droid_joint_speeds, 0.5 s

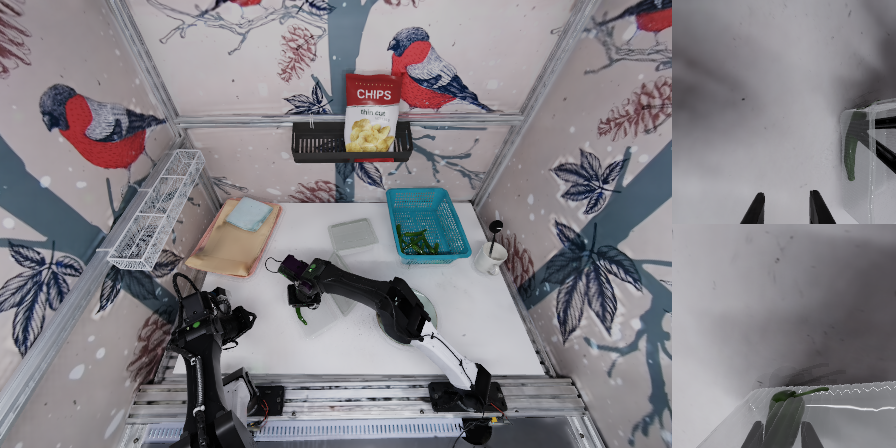R joints 59 145 127 -55 -6 49, 276 181 18, 5 31 -95, 18 -94 -30, 19. L joints 29 50 31 -50 30 -6, 196 316 89, 50 -29 -82, 35 -80 49, 26. Camera -107 60 898, 64 -1 -77, -2 -100 0

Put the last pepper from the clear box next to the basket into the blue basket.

[-0.01, -0.03, 0.06, -0.08, 0.00, 0.00, 0.82, 0.00, 0.00, 0.00, 0.00, 0.00, 0.00, 0.73]
